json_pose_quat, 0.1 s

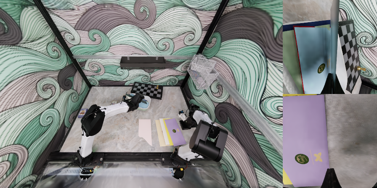R 212 -407 46, -1 6 -100, 14 -99 -7, 0. L 457 -9 113, 79 1 -61, 57 -39 73, 2. Camera -59 -63 801, 65 0 -76, 0 -100 0
{"right": {"position": [0.212, -0.407, 0.046], "rotation": [0.033, -0.997, -0.072, 0.004], "gripper": 0.000}, "left": {"position": [0.457, -0.009, 0.113], "rotation": [0.242, 0.747, 0.499, 0.368], "gripper": 0.002}}

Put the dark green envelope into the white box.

{"right": {"position": [0.212, -0.408, 0.047]}, "left": {"position": [0.455, -0.006, 0.110], "rotation": [0.233, 0.749, 0.495, 0.374], "gripper": 0.000}}
